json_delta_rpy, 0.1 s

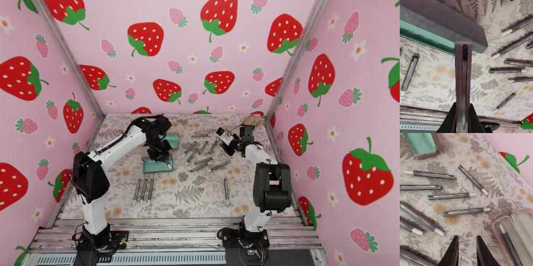R 429 -234 123, 59 48 -65, 76 -60 24, 23. L 314 59 150, 1 -22 -98, 49 -85 19, 14. Camera -148 -78 893, 65 -3 -76, -2 -100 3

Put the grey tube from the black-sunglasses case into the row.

{"right": {"position": {"x": 7.1, "y": -11.9, "z": -1.9}, "rotation": {"roll": -2.2, "pitch": 1.3, "yaw": 0.9}, "grip": 0.23}, "left": {"position": {"x": -13.3, "y": 6.5, "z": -7.1}, "rotation": {"roll": 1.3, "pitch": 0.0, "yaw": -2.3}, "grip": 0.00}}
